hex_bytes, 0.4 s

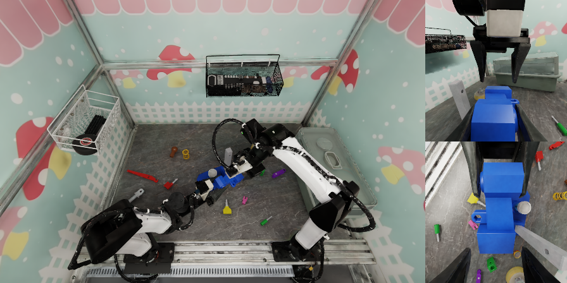R 113 646 366, -38 93 -3, -53 -20 82, 61. L 35 665 326, 84 -18 51, 54 17 -83, 43. Camera 883, 0 78 63, 100 0 0

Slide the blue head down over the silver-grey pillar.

7E67D47BC7407F38285738117BA8228498056B4AF7
